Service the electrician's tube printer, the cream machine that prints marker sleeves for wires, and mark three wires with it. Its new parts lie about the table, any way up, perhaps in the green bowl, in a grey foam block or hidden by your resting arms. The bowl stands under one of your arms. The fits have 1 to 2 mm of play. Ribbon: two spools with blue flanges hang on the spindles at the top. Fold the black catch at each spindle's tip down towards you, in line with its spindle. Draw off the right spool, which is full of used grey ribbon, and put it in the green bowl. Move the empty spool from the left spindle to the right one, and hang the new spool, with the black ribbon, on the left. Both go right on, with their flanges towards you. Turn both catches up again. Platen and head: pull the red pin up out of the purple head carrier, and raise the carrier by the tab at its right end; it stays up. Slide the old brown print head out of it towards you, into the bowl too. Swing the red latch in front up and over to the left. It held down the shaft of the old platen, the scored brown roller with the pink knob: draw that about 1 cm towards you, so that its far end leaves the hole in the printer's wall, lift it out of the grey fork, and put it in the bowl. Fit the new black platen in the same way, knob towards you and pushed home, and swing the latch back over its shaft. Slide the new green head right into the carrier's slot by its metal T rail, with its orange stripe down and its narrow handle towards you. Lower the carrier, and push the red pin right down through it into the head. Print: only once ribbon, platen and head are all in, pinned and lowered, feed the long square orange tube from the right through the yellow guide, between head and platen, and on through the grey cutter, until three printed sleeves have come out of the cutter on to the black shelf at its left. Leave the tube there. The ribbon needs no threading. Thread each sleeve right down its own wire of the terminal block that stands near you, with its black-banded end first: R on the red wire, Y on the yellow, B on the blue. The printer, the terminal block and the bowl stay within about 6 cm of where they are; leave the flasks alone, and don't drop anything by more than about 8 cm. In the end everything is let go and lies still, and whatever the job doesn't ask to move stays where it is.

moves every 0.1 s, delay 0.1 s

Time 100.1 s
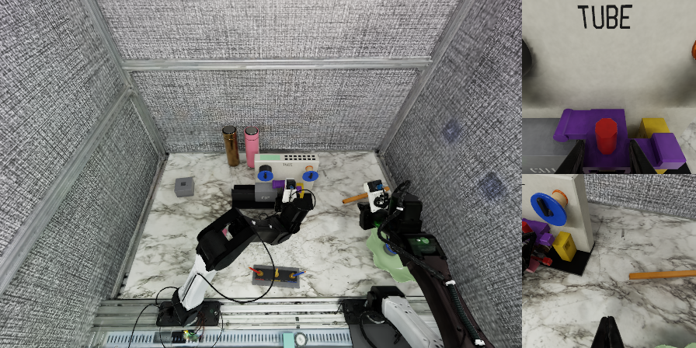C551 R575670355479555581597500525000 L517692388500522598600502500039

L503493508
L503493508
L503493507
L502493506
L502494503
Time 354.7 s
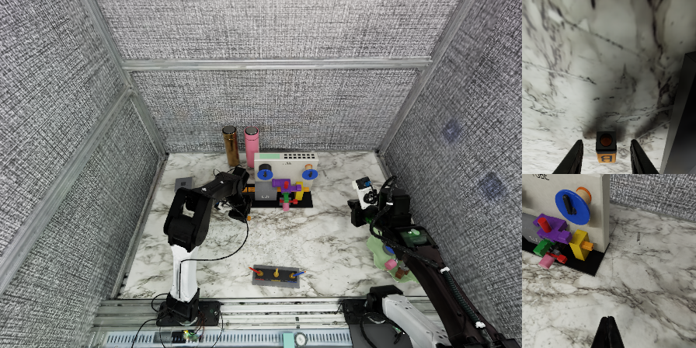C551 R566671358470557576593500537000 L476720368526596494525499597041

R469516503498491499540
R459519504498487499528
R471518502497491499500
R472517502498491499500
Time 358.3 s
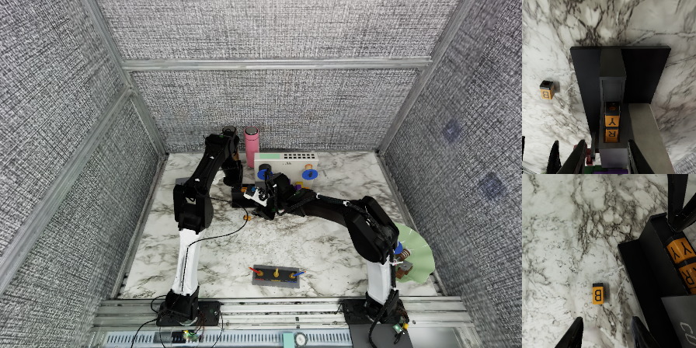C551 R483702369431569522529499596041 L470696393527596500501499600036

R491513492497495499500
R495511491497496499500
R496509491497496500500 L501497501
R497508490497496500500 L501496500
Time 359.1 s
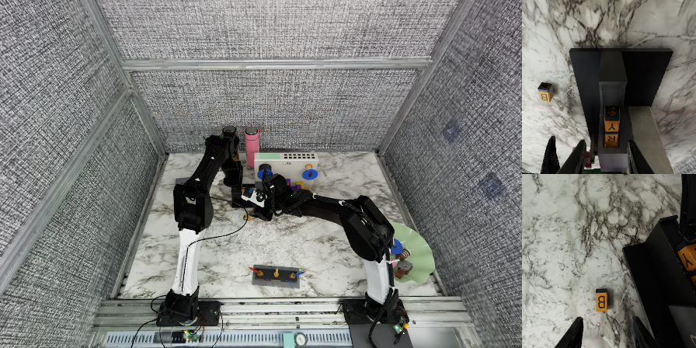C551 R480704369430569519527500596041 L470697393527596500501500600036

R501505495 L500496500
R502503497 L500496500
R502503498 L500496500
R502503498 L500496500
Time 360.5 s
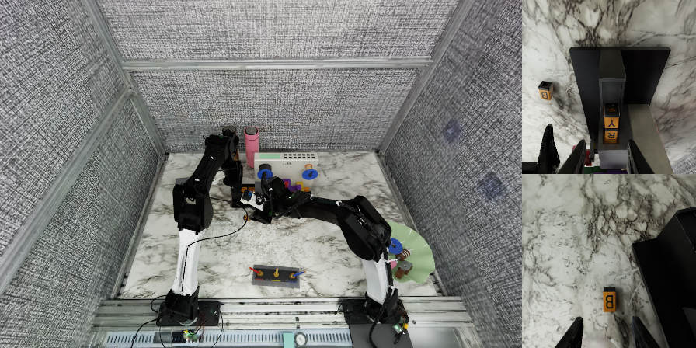C551 R480709367430570516525502597041 L470696393527596501501499600036

R486512508503499502500
R486505509504500503500
R486500511504500503500
R486501511504500503500
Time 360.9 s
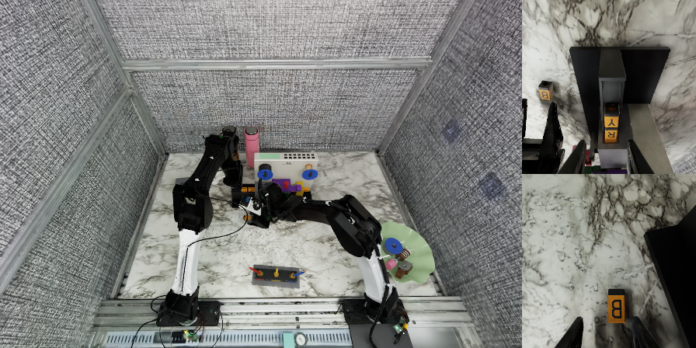C551 R478716366432572514523503597041 L470696393527596501501499600036

R488503510503500502500
R491501509503500502500
R492500509503501502500
R492499510504501503500
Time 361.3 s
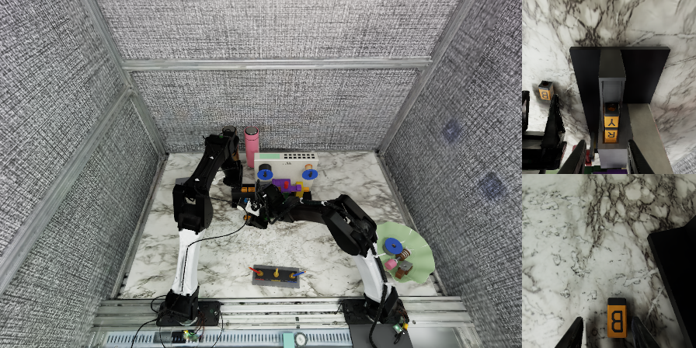C551 R476719366431572514523503597041 L470696393527596501501499600036

R492501509504501503500
R493504508503501502500
R495504507
R496502507
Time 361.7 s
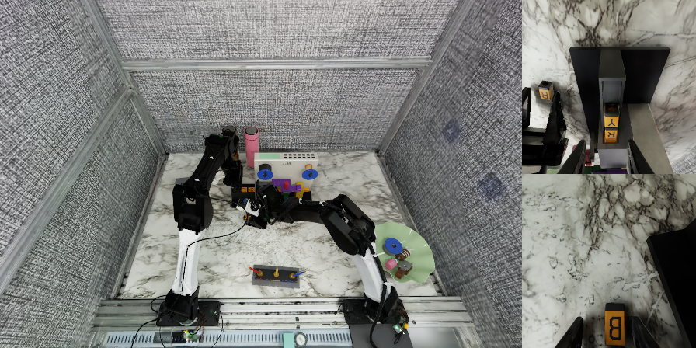C551 R475720367431571514522502597041 L470696393527596501501499600036

R496500507
R496499507
R496499506
R497499506
R497499506
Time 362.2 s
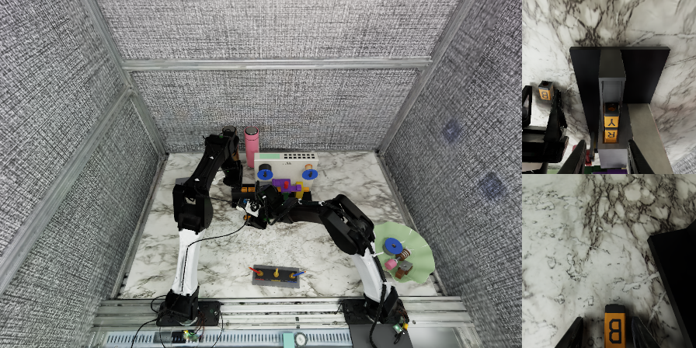C551 R475721367430570515522502597041 L470696393527596501501499600036

R498499505
R499499504
R500499502
hold
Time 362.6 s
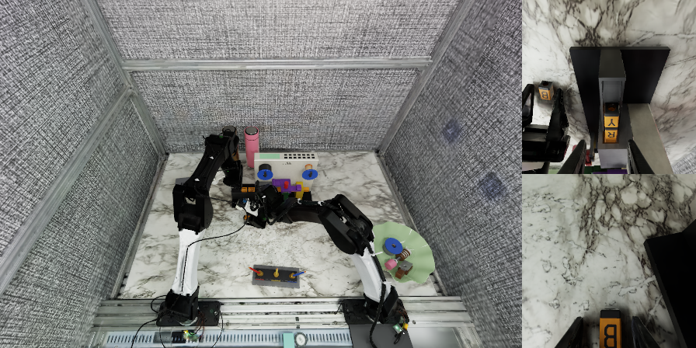C551 R474721368430570516523501597041 L470696393527596501501499600036

hold
R500499501500500500460
R500499501500500500460
R500500500500500500480
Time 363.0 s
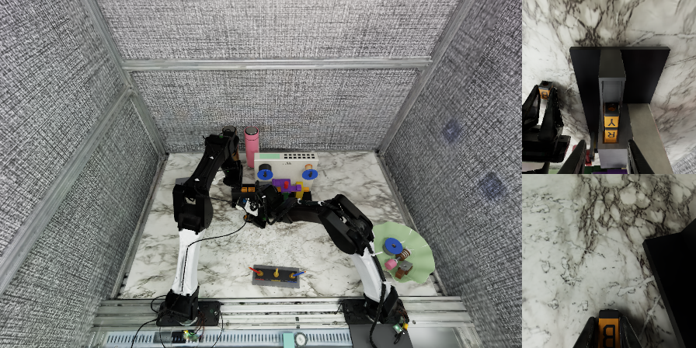C551 R474720369430570516523501597018 L470696393527596501501499600036

R501501499500500500485
R501501499499500500485
R501501499499500500485
R501489499
R501476499
R501476499
R500477500
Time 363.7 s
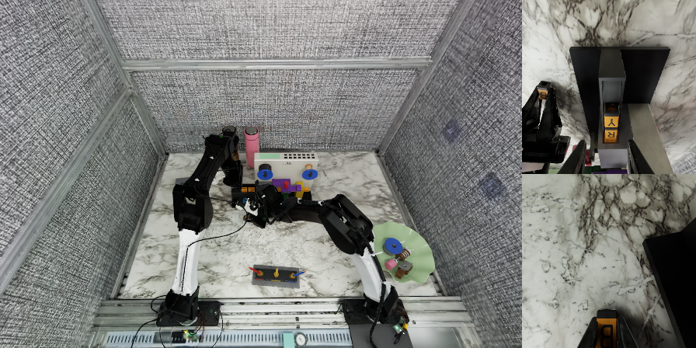C551 R474720368431571515523501597015 L470696393527596501501499600036

R499478499
R499478500
R498477501502500503490
R498477501502500503490
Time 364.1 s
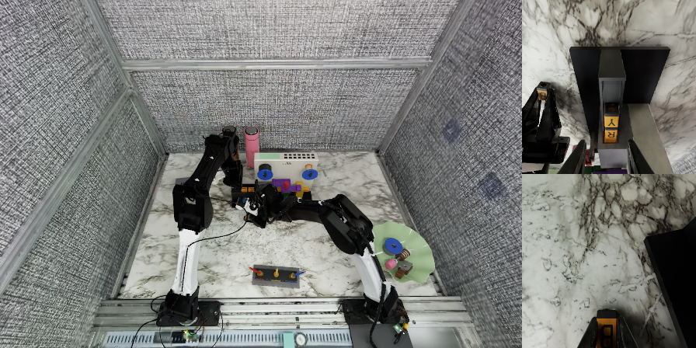C551 R475720368432572515523502597015 L470696393527596501501499600036

R498479501502500503490
R498486501
R499495500
R500502499
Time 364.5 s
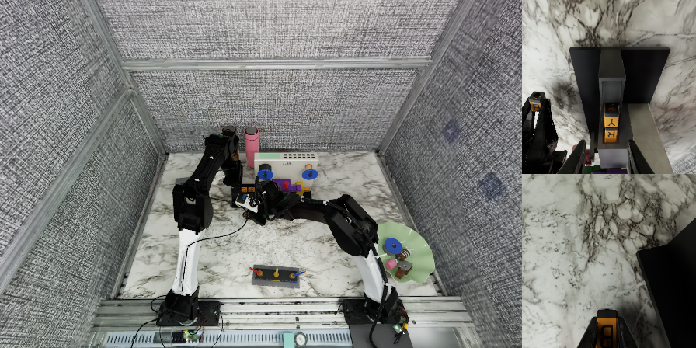C551 R474714369430569517523500597016 L470696393527596501501499600036

R501504498
R500503499
R500503499
R500503499
R500502499
R500502499
R500502499
R500503499
R500502500
R510498489498500495490
R521494479496500490490
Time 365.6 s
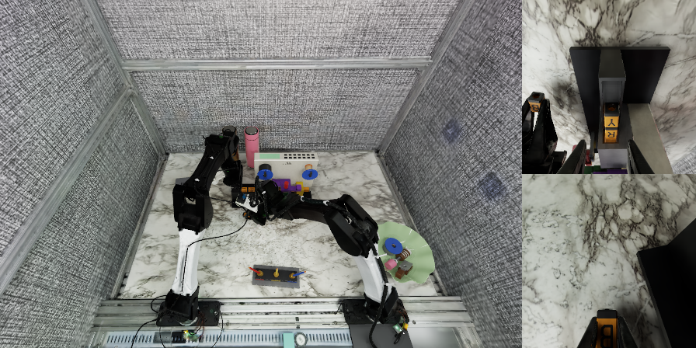C551 R474714368430570516523501597016 L470696393527596501501499600036

R530490470494500487490
R534484466494500485490
R536484465494500483490
R538489465494500481490
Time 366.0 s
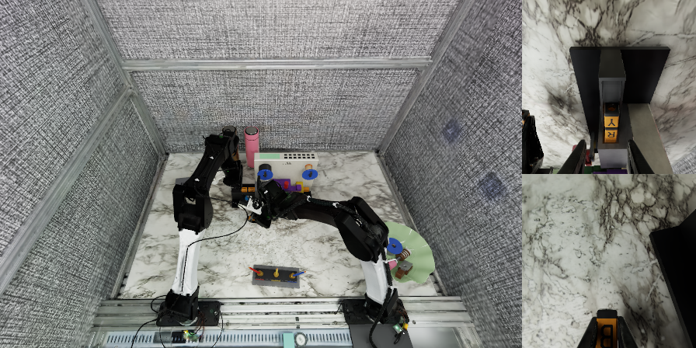C551 R480709361436576511524505597016 L470696393527596501501499600036

R541493463493500480490
R543495462492500479490
R544494462492500479490
R545492462493500479490
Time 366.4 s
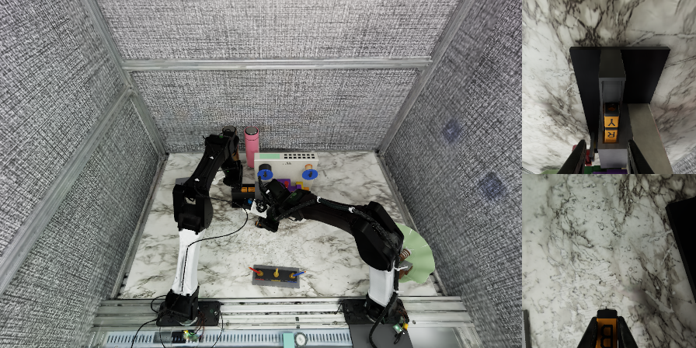C551 R489703351448585506524508597016 L470696393527596501501499600036

R544490463493500480490
R544488463493500480490
R544488464493500480490
R544488464493500480490
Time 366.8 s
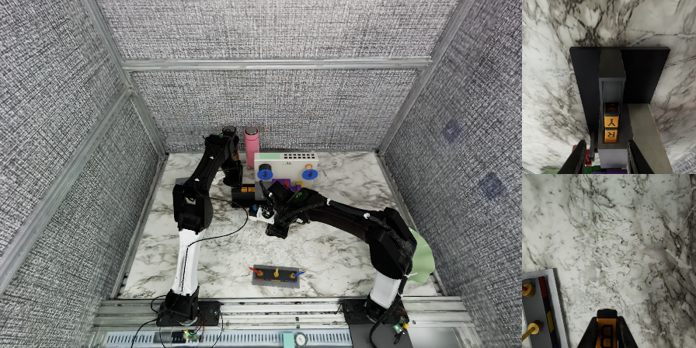C551 R500699341462592499525511596016 L470696393527596501501499600036

R543486465493501480490
R543485464493501480490
R544486464493501480490
R545487464493501480490
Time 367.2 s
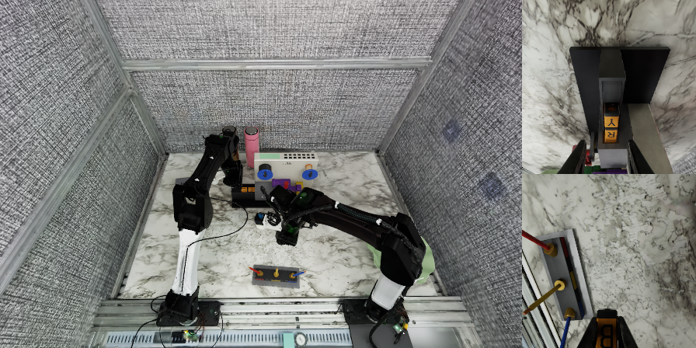C551 R509695331476597492527514595016 L470696393527596501501499600036

R546490463493501479490
R547492462492500479490
R546495463492500479490
R547500464492500479490
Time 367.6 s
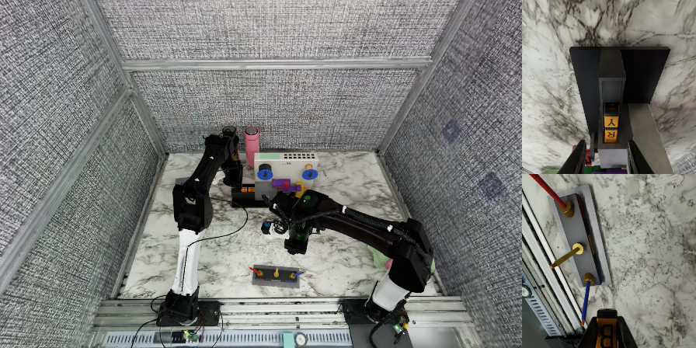C551 R519691321490599486529516594016 L470696393527596501501499600036

R545503466493500479490
R541504470494500481490
R536503475495500483490
R528506482496500487490
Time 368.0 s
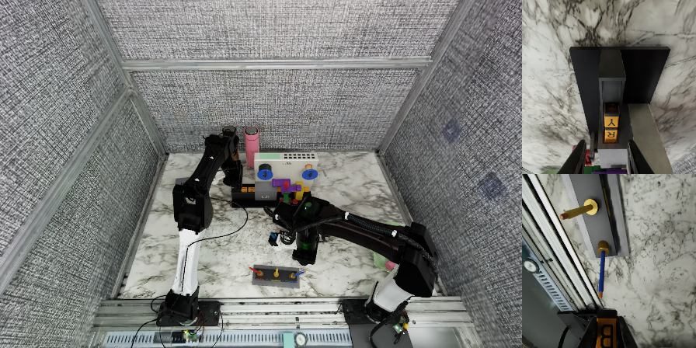C551 R526691313502598480531518593016 L470696393527596501501499600036

R521509486497500489490
R516510489498500490490
R513508492499500492490
R511509494499500493490
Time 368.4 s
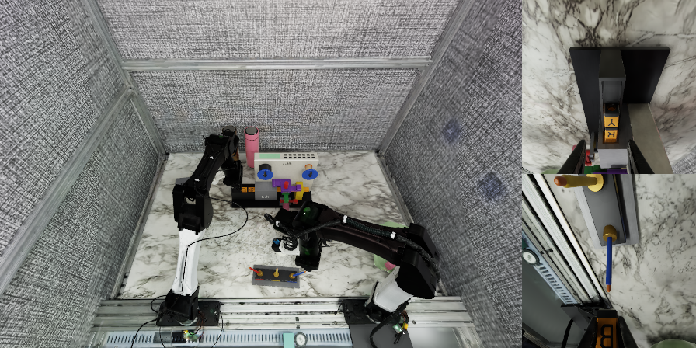C551 R530693308509597477533519592016 L470696393527596501501499600036

R510511496499499493490
R508512496499499493490
R508512496499498493490
R509511496498498492490
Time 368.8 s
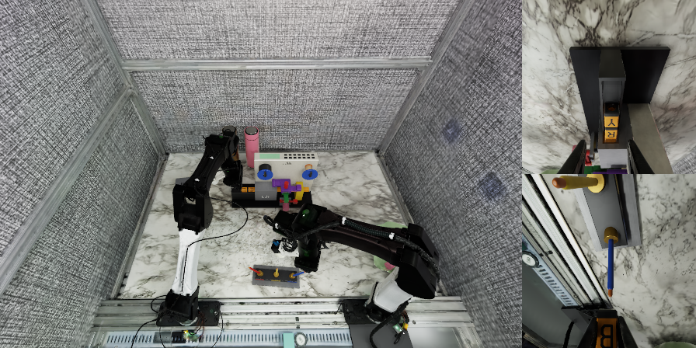C551 R530695308509597477534519592016 L470696393527596501501499600036

R511509497498499492490
R511507497498499492490
R511506497499499493490
R511506497499499493490
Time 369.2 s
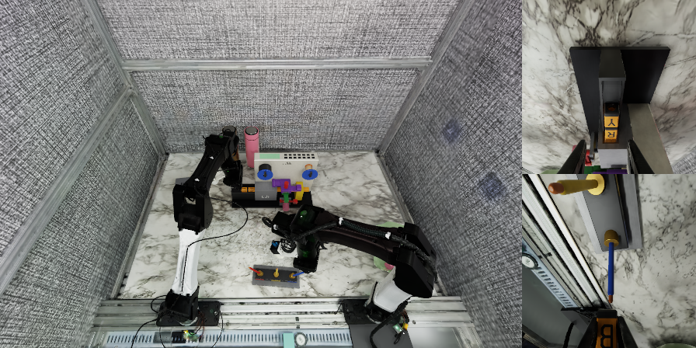C551 R529696308510597477534519592016 L470696393527596501501499600036

R512506497499499493490
R511505497499499493490
R509503497499499495490
R507500498499499497490
R505499498
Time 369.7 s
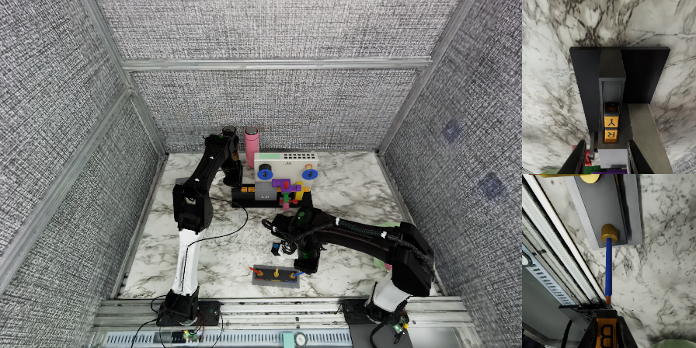C551 R531698307514596477534517592016 L470696393527596501501499600036

R503499499
hold
hold
hold
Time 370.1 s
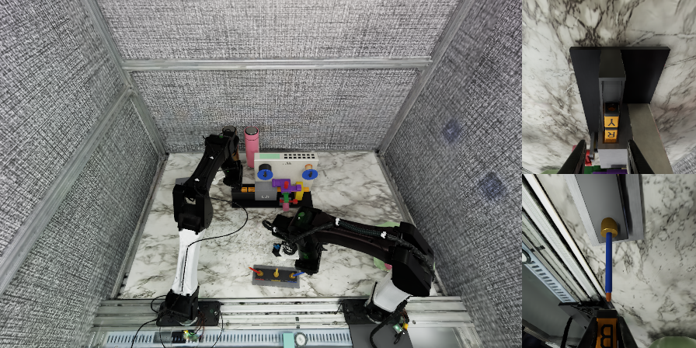C551 R532697307516596476534517592016 L470696393527596501501499600036

hold
R498500501
R497501502500499500490
R497501502
R497501502
R497500502
R497499502
R497499502
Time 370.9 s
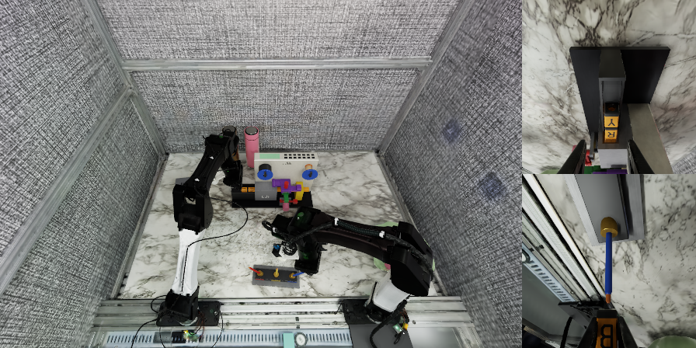C551 R532698307517596476534518592016 L470696393527596501501499600036

R497499502
R497499502
R498499501
hold
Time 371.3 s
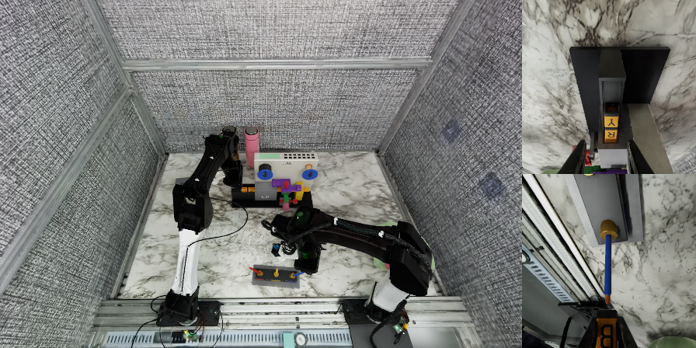C551 R532698307516596476534517593016 L470696393527596501501499600036

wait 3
R498502500
R496505501
R495507501
R494508501
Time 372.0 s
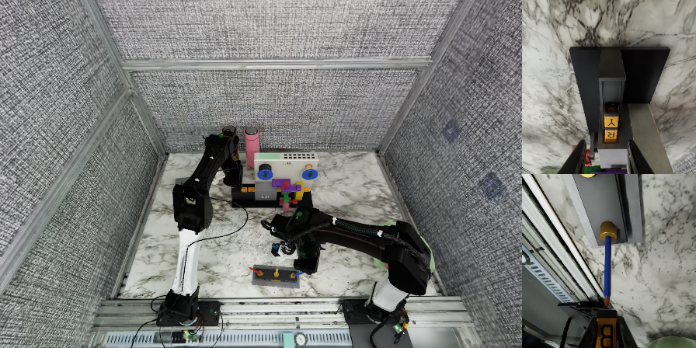C551 R531698307517595476534518592016 L470696393527596501501499600036

R493508501
R492508501
R493509500
R494509500
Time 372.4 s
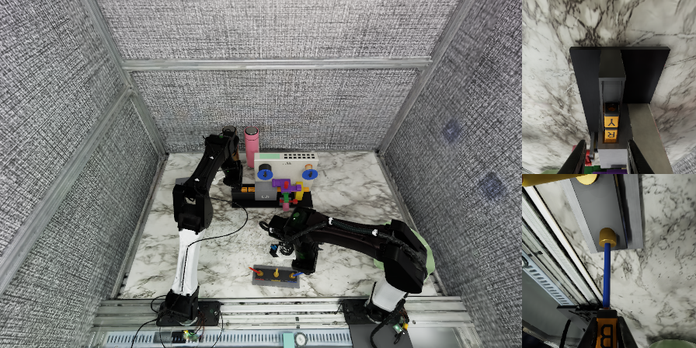C551 R530700308517595476533518593016 L470696393527596501501499600036

R495507500
R497506499
R497505499
R497505499
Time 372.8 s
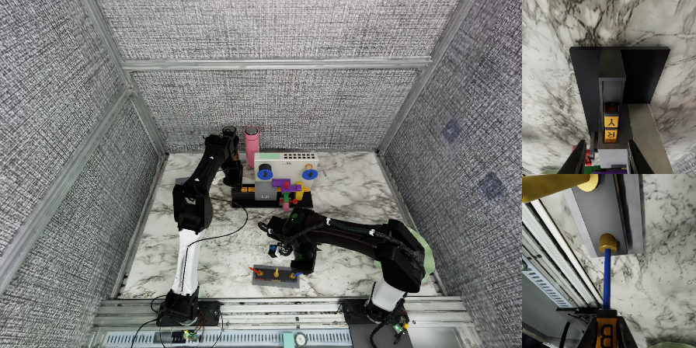C551 R529701308517596476533518593016 L470696393527596501501499600036

R498504499
R498504499
R498504500
R499503500
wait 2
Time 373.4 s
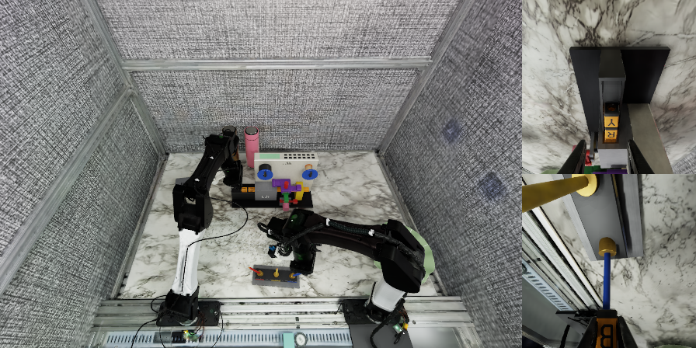C551 R529702308516596476533517593016 L470696393527596501501499600036

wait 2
R496504500500501500490
R492509500501501501490
R490513501
R490514501
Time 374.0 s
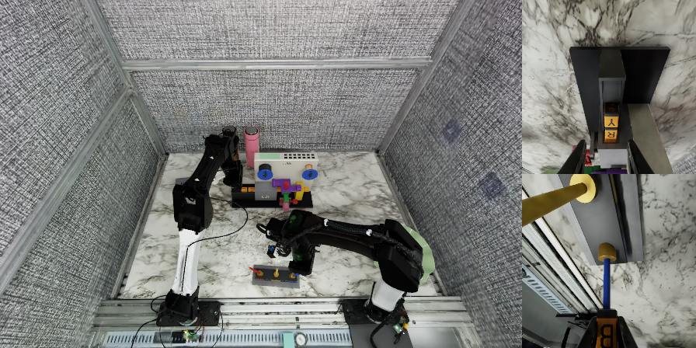C551 R528704308516596477534517593016 L470696393527596501501499600036

R491513501
R491512501
R493508500
R494508500
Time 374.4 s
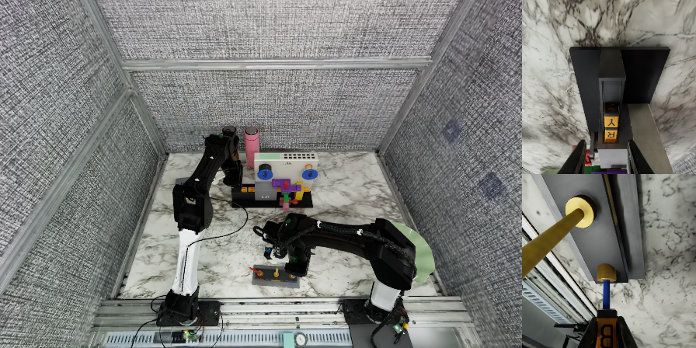C551 R525708308516596477534516593016 L470696393527596501501499600036

R495507500
R495507500
R495507500
R495507499
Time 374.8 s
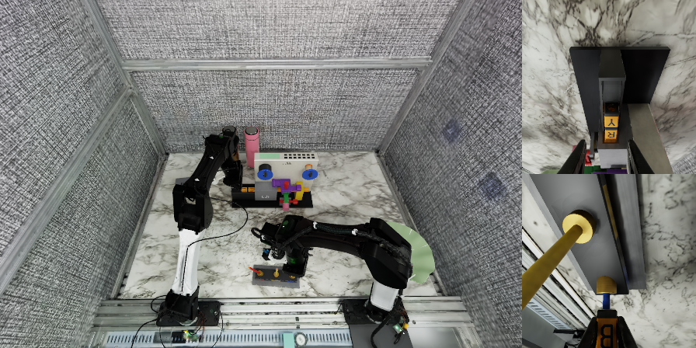C551 R524710308516596477534516593016 L470696393527596501501499600036

R496507499
R496506499499500499490
R498504499
R499502499
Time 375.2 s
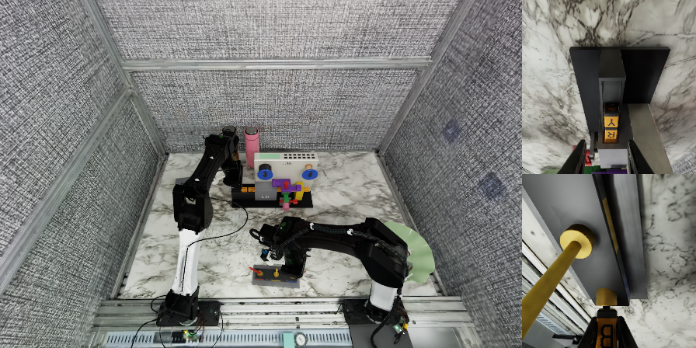C551 R523713308516596477534516593016 L470696393527596501501499600036

hold
hold
R499499500499500500521 L503506503
R500499499499500500521 L507512506501500500500
R500499499499500500518 L509518506
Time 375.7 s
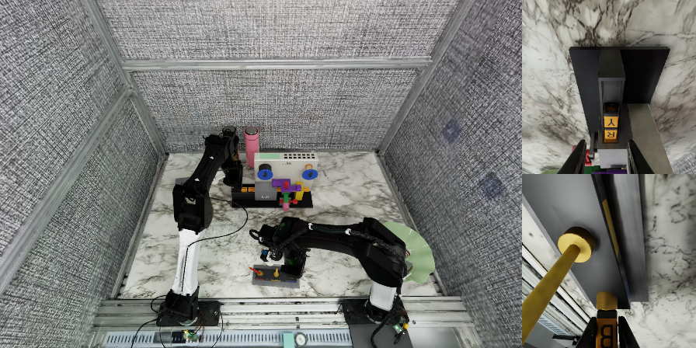C551 R523713308516596477534516593026 L470696393527596501501499600036

R499498500 L509522504499500500500
R499498500 L507519501
R500498500 L506514499
L506509497
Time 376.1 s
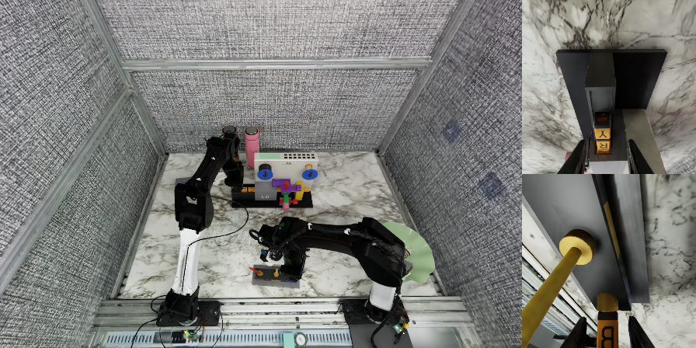C551 R522713308516596477534517592035 L470700395528596502500498600036

L505507497
L505507496
L504506496
R505485501 L504508497
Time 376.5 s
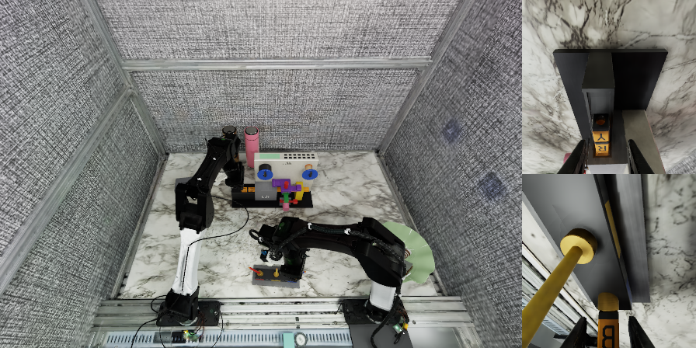C551 R522713308516596476534517592035 L471701395528596502500498600036

R510471502 L503510500
R510468502 L501510501500500500500
R513460504502500502500 L500511500
R517457504 L499510499499500501500
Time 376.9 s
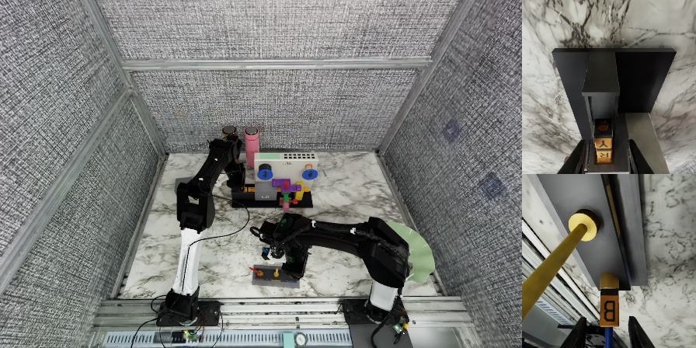C551 R524707308516596476535517592035 L472703395527596501501499600036

R516464503 L500504500
R522470511507504504500 L500499502
R527476518512508507500 L500499502
R532479525517512509500
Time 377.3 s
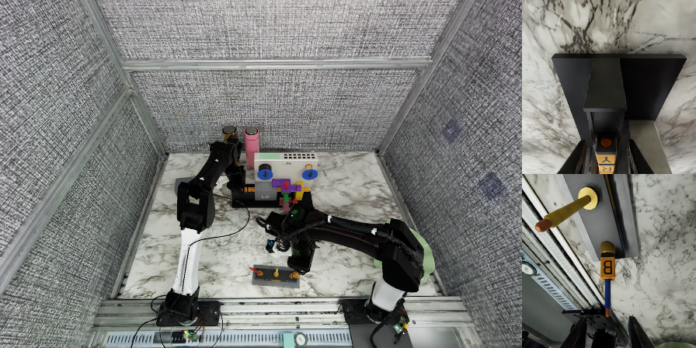C551 R528697310512597477537517591035 L472706394527596500501500600036

R531482529520514511500
R526486532521515511500
R524489534521515511500
R523489535522515512500
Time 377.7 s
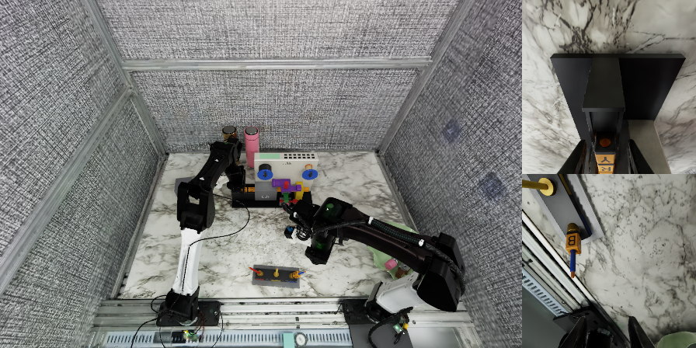C551 R538690317499600492549508587035 L472706395527596500501500600036

R523488536522515512500
R523486536523516513500
R522485537523516513500
R522485537523515512500
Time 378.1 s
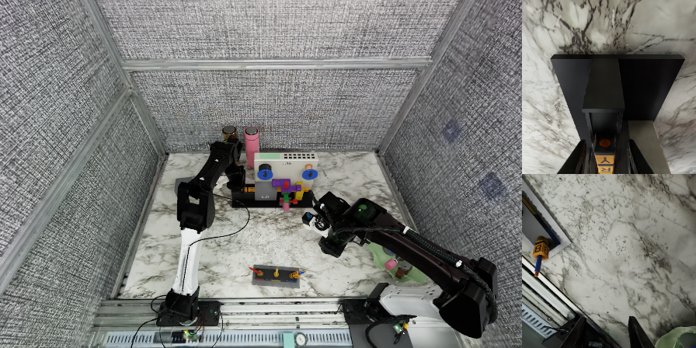C551 R547687324487599510564501577035 L472706395527596500501500600036

R522484538523515512500
R522483539524514512500
R522482539524514512500
R522480539525513512500
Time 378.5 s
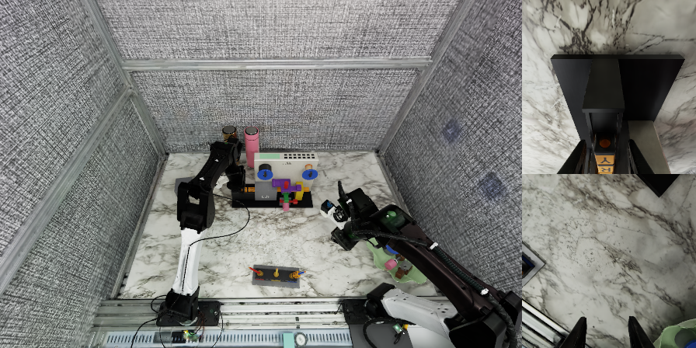C551 R556683333480593530578496563035 L472706395527596500501500600036

R520479539525513513500
R519477539525512513500
R519476540526512513500
R510479532521507510500
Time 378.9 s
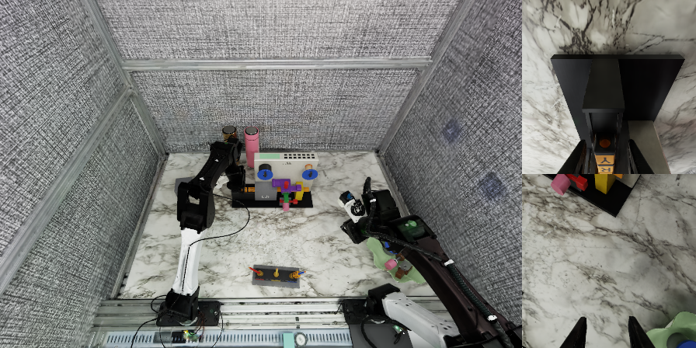C551 R565680341478584550588495547035 L472706395527596500501500600036

R510479530521507509500
R509478529520506508500
R513478529520508509500
R508480524517505506500
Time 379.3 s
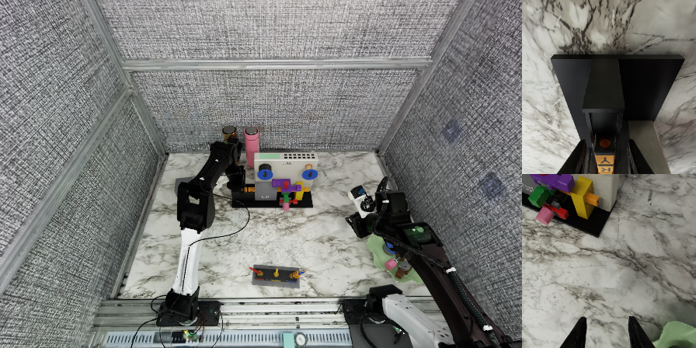C551 R570677347477575562592497538035 L472706395527596500501500600036

R506480522516505506500
R505481520515504505500
R508482519515505505500
R507482518514505505500
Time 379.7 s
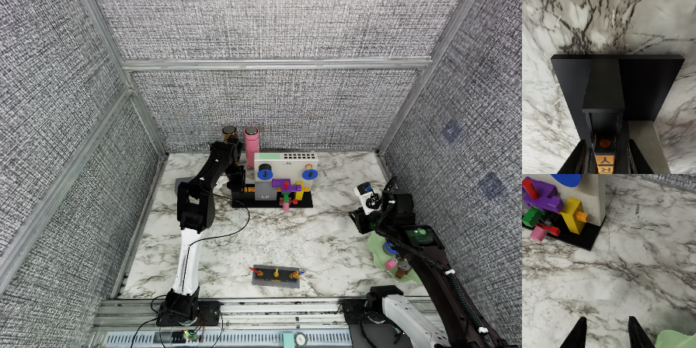C551 R572675351477569569594499533035 L472706395527596500501500600036

R506482517514505505500
R506482517513504505500
R507482516513504504500
R506483515513504503500
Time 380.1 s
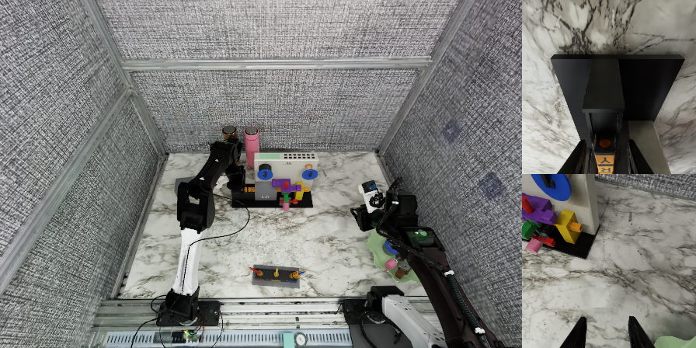C551 R574674354477565573596501529035 L472706395527596500501500600036

R503485513511503502500
R502486511510502502500
R502486510510502501500
R502486509509501501500
